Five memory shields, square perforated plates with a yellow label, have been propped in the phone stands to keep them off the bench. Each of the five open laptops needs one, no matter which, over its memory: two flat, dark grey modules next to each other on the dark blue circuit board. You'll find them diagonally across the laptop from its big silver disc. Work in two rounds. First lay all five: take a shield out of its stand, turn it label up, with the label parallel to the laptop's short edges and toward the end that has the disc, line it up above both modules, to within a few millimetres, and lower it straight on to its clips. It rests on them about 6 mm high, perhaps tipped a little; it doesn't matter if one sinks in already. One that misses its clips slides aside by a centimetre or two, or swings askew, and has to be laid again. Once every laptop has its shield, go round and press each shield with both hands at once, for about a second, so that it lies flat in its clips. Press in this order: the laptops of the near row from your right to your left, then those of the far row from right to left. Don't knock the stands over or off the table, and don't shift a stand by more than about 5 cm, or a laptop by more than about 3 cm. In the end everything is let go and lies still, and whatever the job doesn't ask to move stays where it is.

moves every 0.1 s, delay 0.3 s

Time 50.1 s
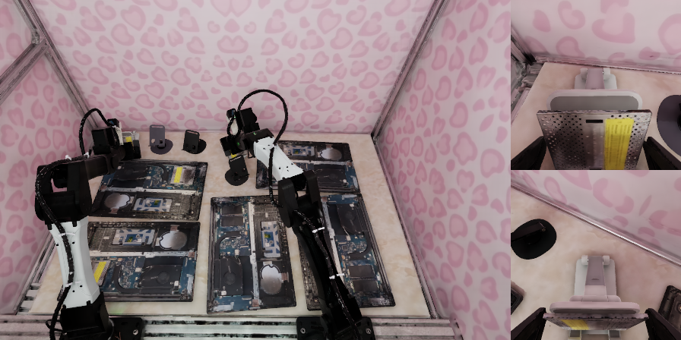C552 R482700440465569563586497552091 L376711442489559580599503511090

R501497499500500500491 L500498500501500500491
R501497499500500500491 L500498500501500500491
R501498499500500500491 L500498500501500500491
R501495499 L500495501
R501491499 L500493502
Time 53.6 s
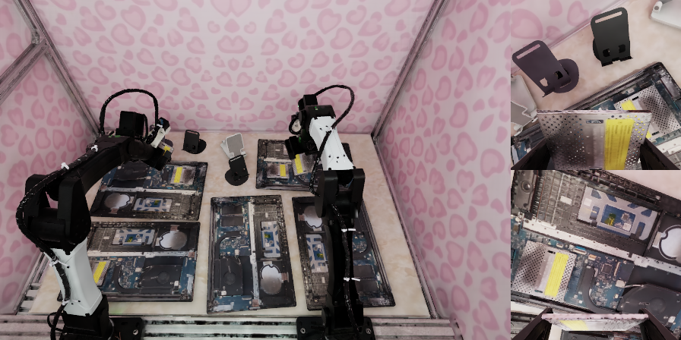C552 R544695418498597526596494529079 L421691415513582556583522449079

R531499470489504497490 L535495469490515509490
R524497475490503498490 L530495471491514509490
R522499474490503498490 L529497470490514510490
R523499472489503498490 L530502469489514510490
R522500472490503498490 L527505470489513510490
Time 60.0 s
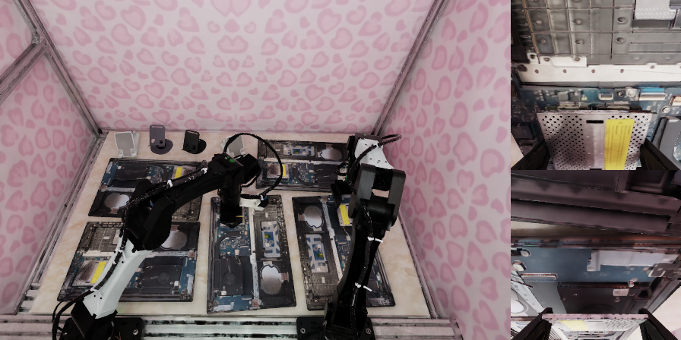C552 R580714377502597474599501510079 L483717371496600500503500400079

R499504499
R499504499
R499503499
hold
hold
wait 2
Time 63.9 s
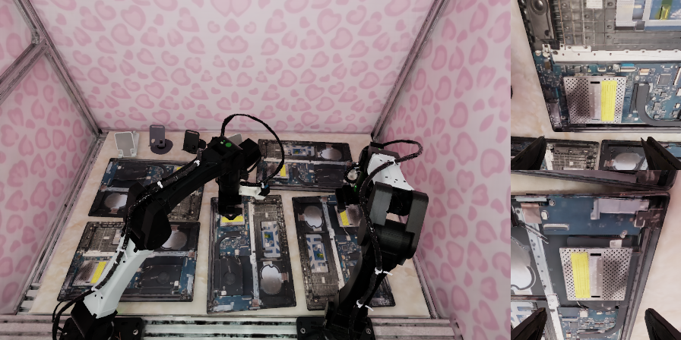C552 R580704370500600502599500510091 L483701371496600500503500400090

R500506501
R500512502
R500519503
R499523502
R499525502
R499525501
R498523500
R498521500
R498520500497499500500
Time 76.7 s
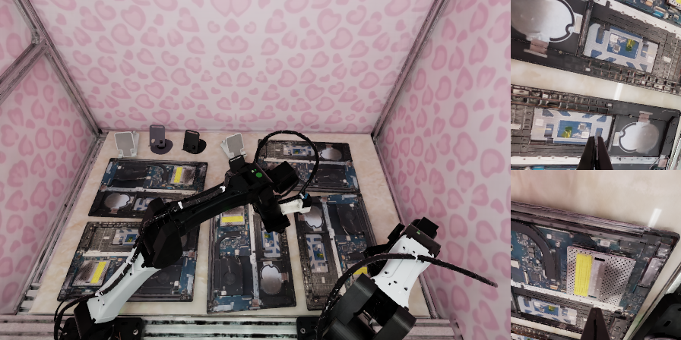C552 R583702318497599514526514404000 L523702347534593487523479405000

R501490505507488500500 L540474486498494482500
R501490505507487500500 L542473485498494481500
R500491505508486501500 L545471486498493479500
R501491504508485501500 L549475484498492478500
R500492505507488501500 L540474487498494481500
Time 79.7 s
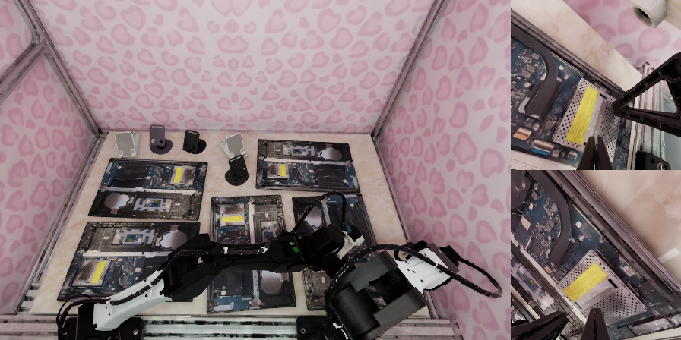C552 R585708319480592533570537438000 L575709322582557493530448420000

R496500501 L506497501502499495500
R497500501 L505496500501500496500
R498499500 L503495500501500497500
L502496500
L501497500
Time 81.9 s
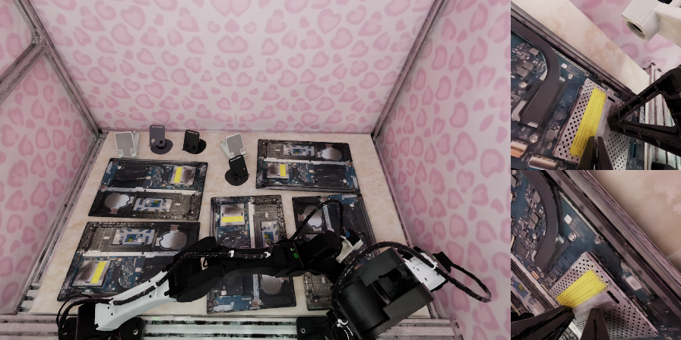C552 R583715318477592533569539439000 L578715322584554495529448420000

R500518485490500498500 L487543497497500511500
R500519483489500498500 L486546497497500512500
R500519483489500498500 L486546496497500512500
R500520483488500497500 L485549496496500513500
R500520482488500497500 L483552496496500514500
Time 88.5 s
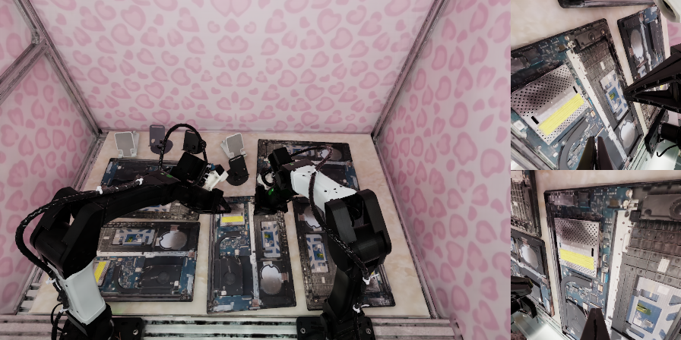C552 R500700364447585500584552515000 L482699365569572503568436463000

R470499519506499501500 L499506507489496503500
R480503516506501501500 L498507501491497502500
R488505516506502501500 L496509498492498502500
R492507516506502501500 L495510496494499501500
R493509514506502500500 L496510497494499501500
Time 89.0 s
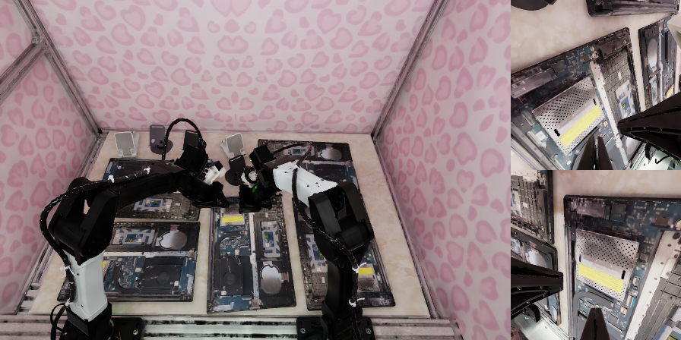C552 R489702366446584498583553518000 L481703371566575500572437472000

R494511512505501500500 L496509497495499501500
R495512510505501500500 L496510497496499501500
R495513509504501500500 L496510497496499500500
R495512508504501500500 L496511496496499500500
R495509509504501500500 L495509495496500501500
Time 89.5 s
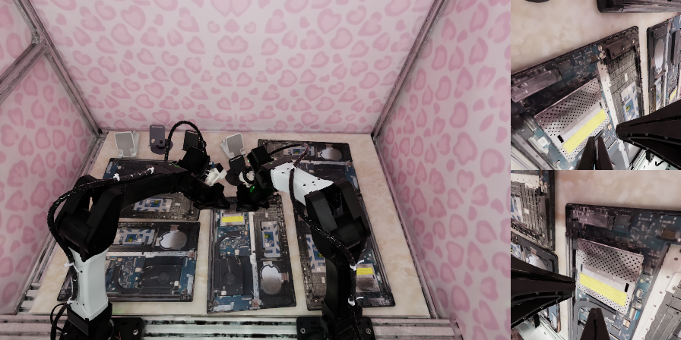C552 R487704368445584500582554519000 L481707371565576498573437474000

R495506509504501500500 L495507495496500501500
R495504509504501500500 L495504495496500501500
R496503508504501500500 L495503495496500501500
R496503508504501500500 L495504495496500501500
R496503508504501499500 L495504495496500501500
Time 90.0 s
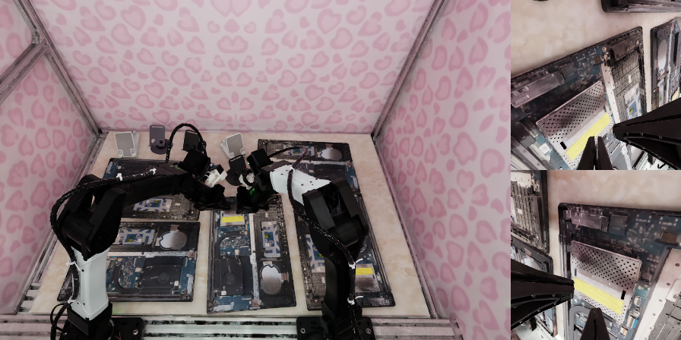C552 R487707368445584500582554519000 L481709371565576499573436474000

R497503506503501499500 L495504495496500501500
R498503504 L496503495496500501500
R499501503 L497502495497500500500
R500500502 L499500496
L500500497
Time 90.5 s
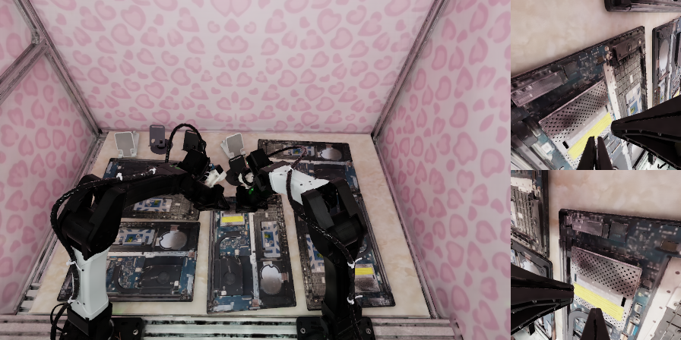C552 R486708370446584502582553520000 L480709371565576498574437476000

L501499498
L501499499
hold
hold
hold
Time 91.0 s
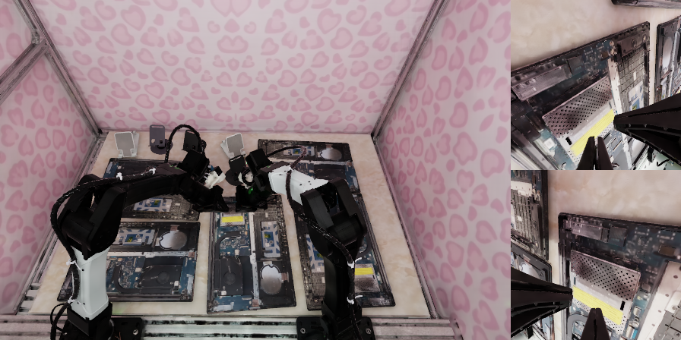C552 R486708370446584503583553520000 L480710370565576496574436477000

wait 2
R499503500 L500502501
R499506500 L500505501
R499510500 L501509502
R499512500 L501511503
R499512500 L502512504
R499512500 L502512504
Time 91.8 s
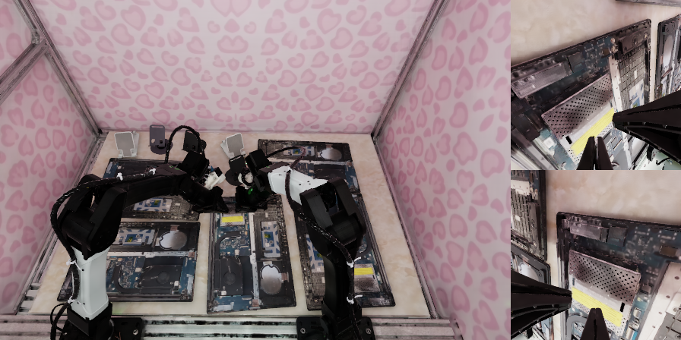C552 R486709370446584503583552520000 L480710369565576496574436478000

R501512500501500500500 L500512503501500501500
R503513498500501498500 L498513502500499502500
R507519496498501496500 L494520500499499505500
R510524494497501493500 L491526498498498507500
R512526493497501493500 L490528497498498508500
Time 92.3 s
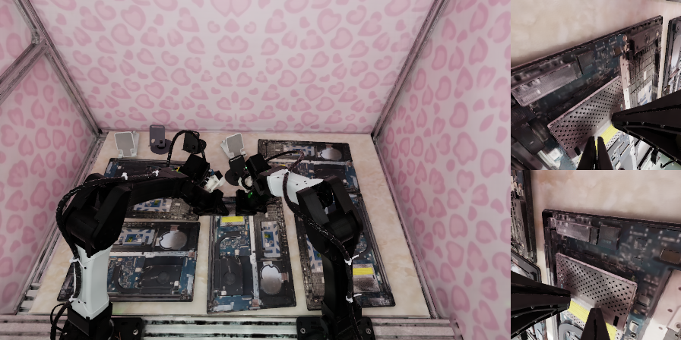C552 R486713370446584502583552520000 L480715369564576495574436478000

R514530492496501491500 L487532496497498509500
R516532490495502490500 L486532496497498510500
R517534489494502490500 L485534495496498512500
R518537488494502489500 L484537494496497512500
R519540487494502488500 L483539493496497513500
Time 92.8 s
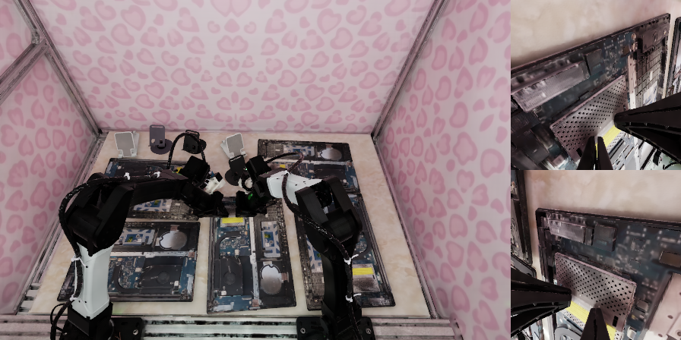C552 R486715370446584502583552520000 L480717369565576495574436479000

R520540487493502488500 L483539493496497513500
R521542486493502487500 L481542492496497515500
R522545486493502486500 L480545492495497516500
R523547485492502486500 L479547491495497516500
R523547485492502486500 L479548491495497517500
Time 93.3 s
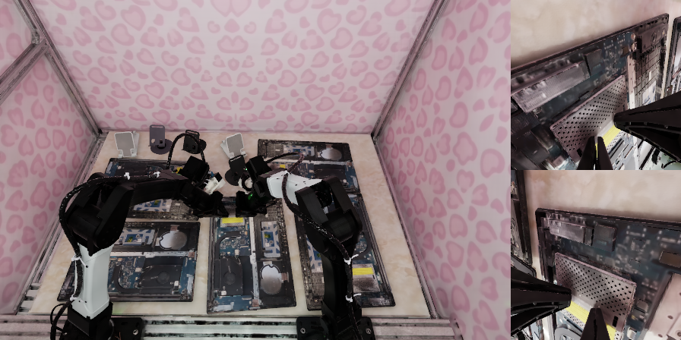C552 R486715370446584502583552520000 L480717369566575494573435479000

R523547485492502486500 L479548491495497517500
R523547485492502486500 L479548491495497517500
R523547485492502486500 L479547491495497517500
R523547485492502486500 L479547491495497517500
R523547485492502485500 L478548491495497517500
R523547485493502485500 L478548492495497517500
R523547485493502485500 L479548491495497517500
R523547485493502485500 L479547491495497517500
R523547485493502485500 L479547491495497517500
R523547485493502485500 L478548492495497517500
R516532489495501490500 L485532495497498513500
R509517494497501494500 L491516499500498509500
R503504498499500497500 L497503502502499505500
R498492501501500501500 L502490505503500501500
R498490501 L502482505503500501500
R499489502 L501475505504500502500
R498476501 L497463503504499502500
R498464501 L493452501505499502500
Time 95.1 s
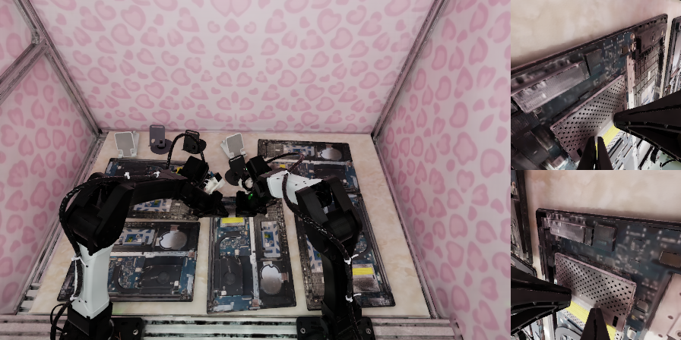C552 R486715370446584502583553519000 L480717369566575494572434479000

R490458498503500501500 L481452495505497503500
R483455495504500502500 L471458491506496504500
R478456491505500503500 L461469486504495505500
R471462488505500504500 L456482481502495506500
R467467487505501504500 L456488479501495507500
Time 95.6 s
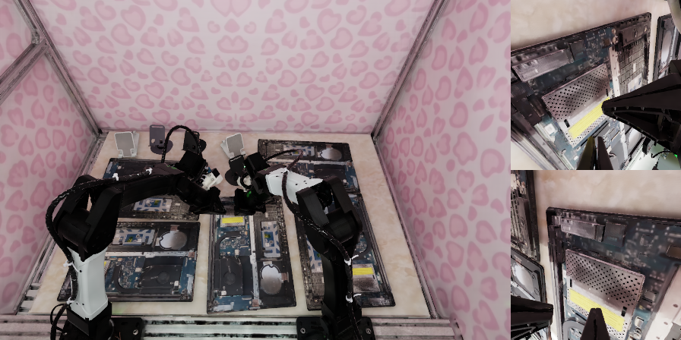C552 R485711369447585501583552519000 L477707367565575494573435480000

R462469487506501505500 L457489479502496507500
R470470494507502505500 L469489485503497506500
R468468498508503507500 L468489486503498506500
R465467499509503508500 L466491484502497506500
R459466496510503508500 L458493479501496507500
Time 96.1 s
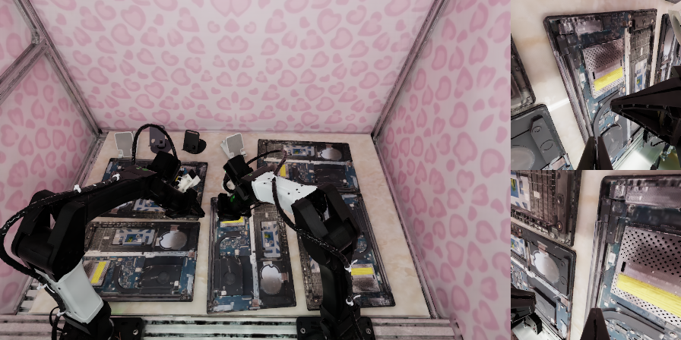C552 R471705359447584499582552523000 L460700359562578499577438486000

R465466499510502508500 L466493483502497506500
R463467498509502508500 L467494482502498506500
R463469499509503509500 L465496481502498506500
R458470497509503509500 L458498477501497507500
R464473499508502508500 L467496482501498507500
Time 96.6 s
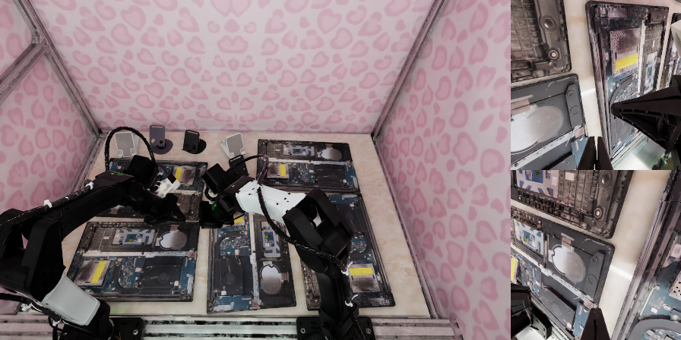C552 R460703353445583501581553525000 L448698354560580502580441490000

R462476498508502508500 L468497481501499507500
R461481498507503507500 L466499479500499507500
R457486495507503507500 L458501474499498507500
R464487497506502506500 L466500479500499507500
R462486497506502507500 L468501477500500507500
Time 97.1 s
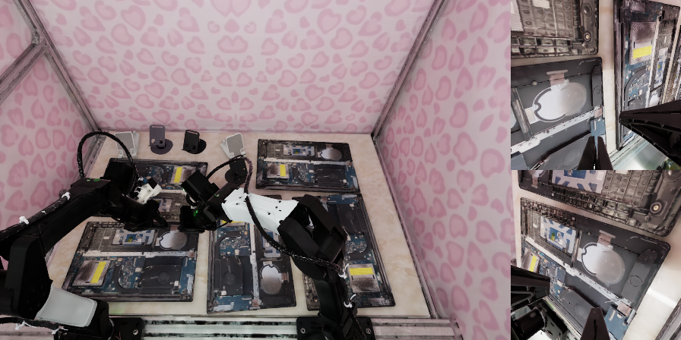C552 R448698348441580506578556529000 L436697348557582505582444493000

R460484498506503508500 L467502475499500507500
R454483496507503508500 L460503472498498507500
R462484497506502508500 L468502477499499507500
R461484495506502508500 L469503476498501507500
R461485496506503508500 L468504474498501507500
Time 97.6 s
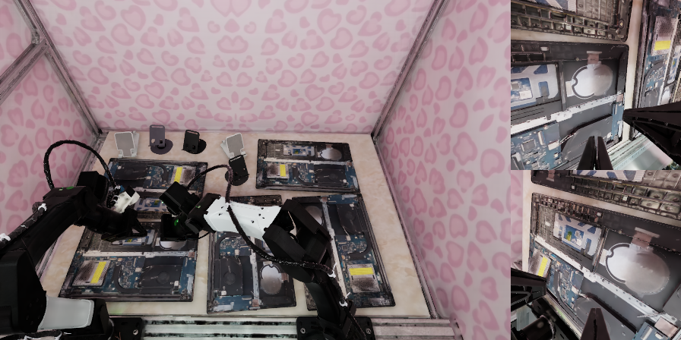C552 R435699342439579508577556531000 L421697342553584509585447499000

R454485495507503508500 L461505471497500507500
R462485497506502508500 L470504474498501506500
R462485495506502508500 L472503473497502506500
R461485496506503508500 L470504472497502506500
R454484495507503509500 L464505470497501507500
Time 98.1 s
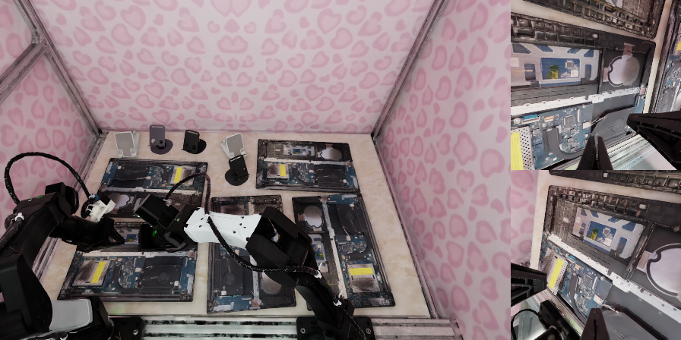C552 R421699335436576510574558534000 L407699336548587513587451505000

R462485496506502508500 L473504473496502506500
R462486493505502508500 L475505473495503505500
R460486494505502508500 L474506472495503504500
R455486494506503508500 L468506470495501504500
R466488494505502507500 L476504476495502504500
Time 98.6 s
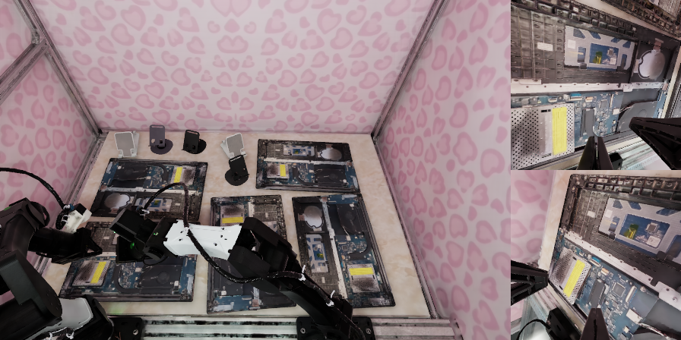C552 R408701329434574512572559537000 L393700329542589516589456509000

R472493494504502505500 L486504482495504503500
R477496497504503504500 L493504487496505502500
R475495500504503505500 L494505489496504502500
R480494500504503504500 L495504490496503502500
R486496502503502504500 L497508491496502501500
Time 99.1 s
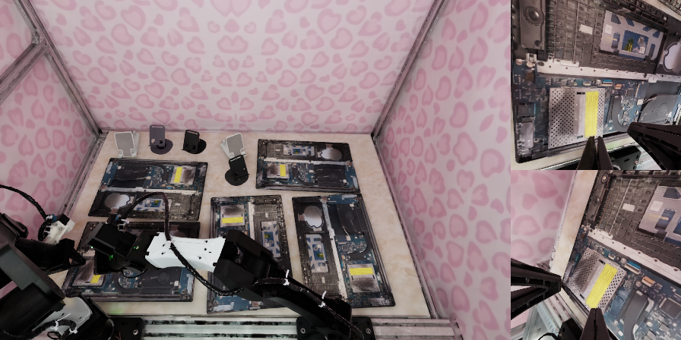C552 R395701323430570514568561540000 L383702323539591516591459512000

R491496504503502504500 L499511492496502501500
R494497507502503504500 L500513492496501500500
R494497508502503504500 L500512493496501501500
R493500507502502504500 L499511494496501501500
R494503507502502504500 L499510494496501501500
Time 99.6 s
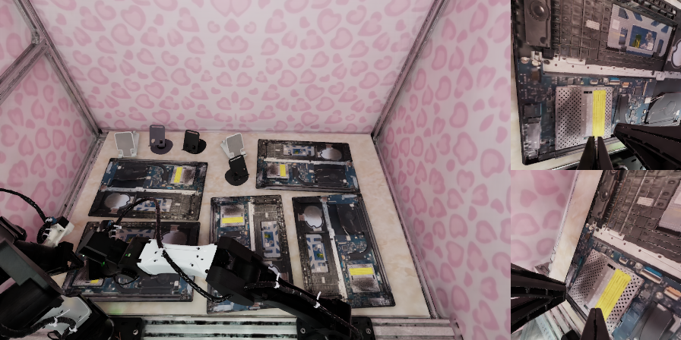C552 R390705321430569515568561540000 L382705322539591515591460510000

R494504507502502504500 L500511494496501501500
R495501507502502504500 L500509494496501501500
R494498507502502504500 L500506494496501501500
R494496507502502504500 L500503494496501500500
R494494507502502504500 L501502494496501500500
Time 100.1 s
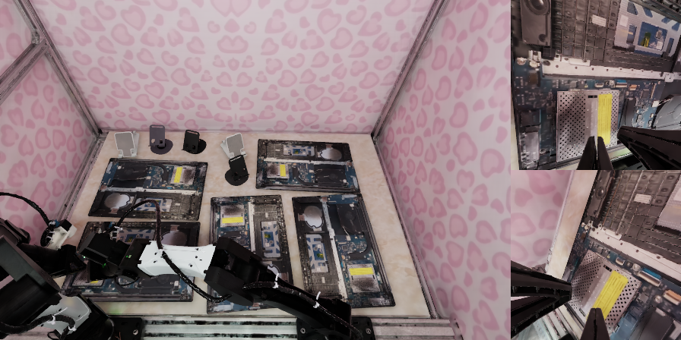C552 R390707321430569515569561540000 L382709322538591515591460510000

R494493507502502505500 L502501493496501500500
R494492507503502505500 L502501494496501500500
R495493506502502504500 L502500495497501500500
R498495505502502502500 L503500496
R499497503 L503499497
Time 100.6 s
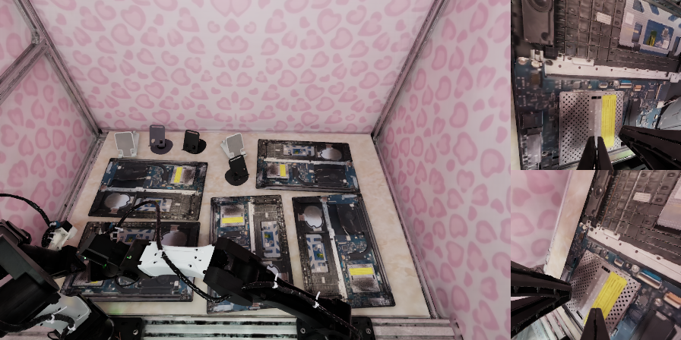C552 R389708322429568516568562540000 L381710321537592514592461510000

R500498502 L502499498
hold
hold
hold
hold
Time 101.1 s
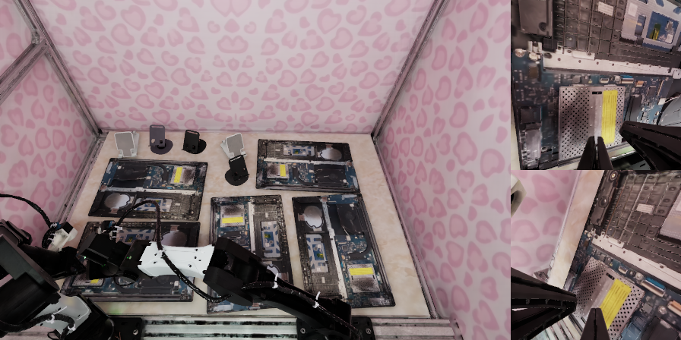C552 R388707323428567518567562540000 L382710320538592512592461511000

R500503500 L500503501
R500506501 L501506501
R500510502 L501510502
R500515502 L499513504
R501518501 L498513505
R500519500 L497514505
R502520499499499498500 L495511504
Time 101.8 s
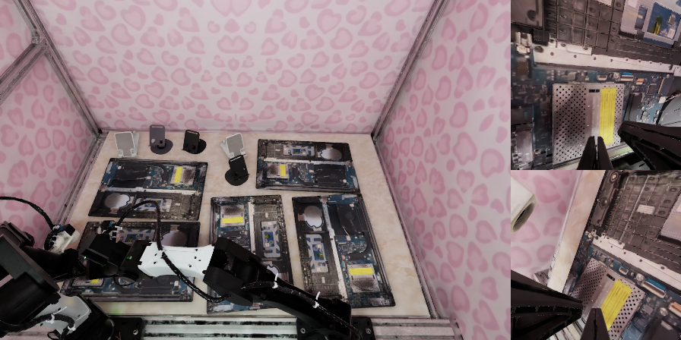C552 R388707323427566519567562540000 L383712319539592511591460511000

R503520499 L494510504500499502500
R507526498498499495500 L492511501499500503500
R508530498498499494500 L491513499498500504500
R508529498498499494500 L492512498498500504500
R510532498498499493500 L491512498498500505500
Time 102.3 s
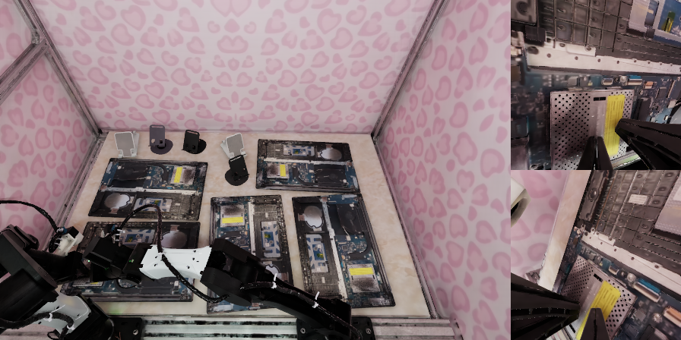C552 R389712323428567518568562540000 L383715319538592510591461510000

R512535497497499491500 L491510499498500504500
R514539497497499490500 L491512498497501505500
R515542496497499489500 L491513497497501505500
R516544496497499489500 L490514497497501505500
R516545496497499489500 L491514496497500505500
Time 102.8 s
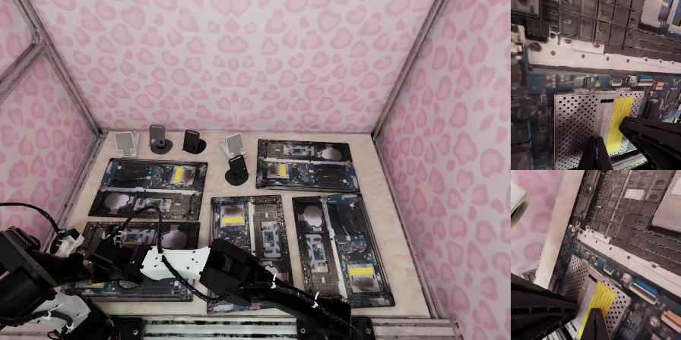C552 R389714323428567518568562540000 L383717318537592509592462511000

R517548496497499488500 L491515496496501505500
R519551496496499487500 L490516495496501505500
R520553495496499486500 L490517495496501506500
R520553495496499486500 L490517494496501506500
R520553495496499486500 L490517495495501506500
R520553495496499486500 L490517494496501506500
R520553495496499486500 L490517494496501506500
R520553495496499486500 L490517494496501506500
R520553495496499486500 L490517495496501506500
R521553495496499486500 L490517495495501506500
R521553495496499486500 L490517494495501506500
R521553495496499486500 L490517494496501506500
R521553495496499486500 L490517494496501506500
R516539496497499489500 L492511497497500504500
R511524497498499492500 L495505500499500502500
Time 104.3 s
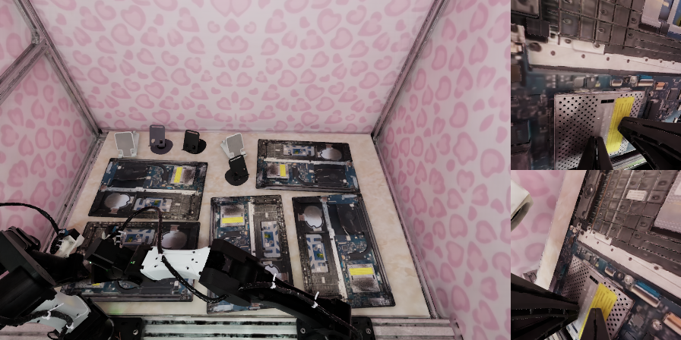C552 R388714323427566519567562540000 L383717318537592509592462511000

R510521498498499493500 L496504501
R505507499499499496500 L497498504501499500500
R500493500499499500500 L499492507503498499500
R500492500 L499492507503499499500
R500485500 L499492507503499499500
R500477500 L498492508503499500500
R504465502 L498483508504498500500
R507453505499500500500 L497473508504498500500
R518450513498502501500 L501465511505499500500
R526443520497504503500 L507462513505499499500
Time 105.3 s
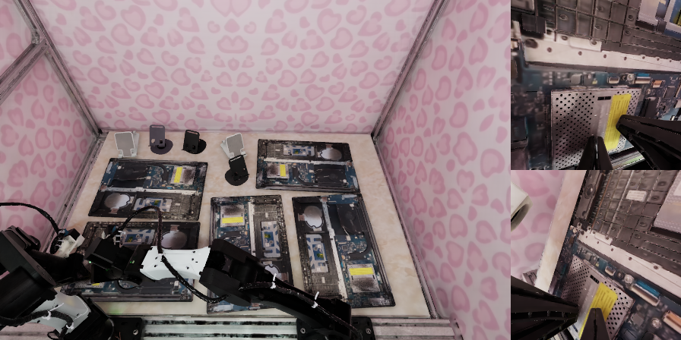C552 R389713323428567518568561540000 L383716318538592508592461511000

R530443523496504504500 L512465511504499498500
R532452524496505504500 L521466515504498497500
R533463522495504503500 L527467520505498497500
R534472519495504502500 L531467525507497497500
R522473512496502503500 L522475521506496497500
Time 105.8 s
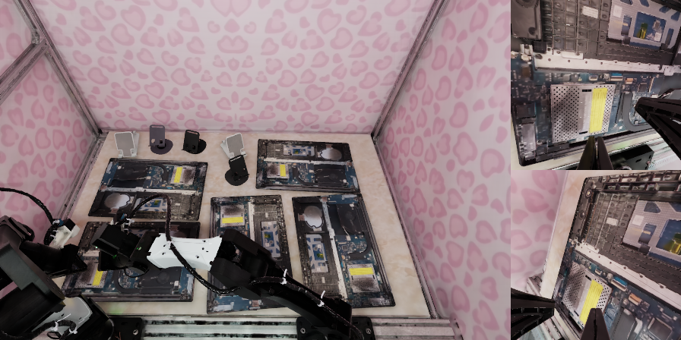C552 R397704330431569521571561535000 L384706321536593511593464508000

R520469513497502504500 L521477523506494497500
R522467514497502505500 L524477526507494497500
R530467517496503505500 L530473532509496498500
R523468515497502505500 L522476529509495498500
R522467517497503506500 L521477531510494498500
